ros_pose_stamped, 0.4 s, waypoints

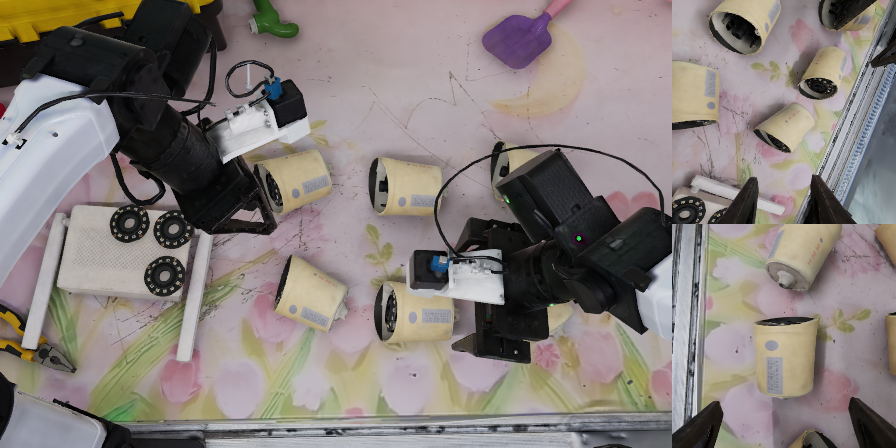R 178 -72 90, -2 55 -84, 100 2 -1, 93. L 248 138 169, -16 -47 -87, -79 -47 40, 40. Camera -5 2 861, 33 8 -94, 3 -100 -7
right_pose: {position: {x: 0.1783, y: -0.0718, z: 0.0901}, orientation: {x: -0.673, y: -0.682, z: -0.198, w: 0.208}}
right_gripper: {position: 0.0925}
left_pose: {position: {x: 0.2481, y: 0.1377, z: 0.1690}, orientation: {x: 0.856, y: -0.448, z: 0.039, w: 0.254}}
left_gripper: {position: 0.0395}

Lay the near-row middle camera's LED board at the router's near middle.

right_pose: {position: {x: 0.1777, y: -0.0308, z: 0.0308}, orientation: {x: -0.676, y: -0.674, z: -0.207, w: 0.214}}
right_gripper: {position: 0.0929}
left_pose: {position: {x: 0.2490, y: 0.1374, z: 0.1690}, orientation: {x: 0.856, y: -0.449, z: 0.041, w: 0.254}}
left_gripper: {position: 0.0393}
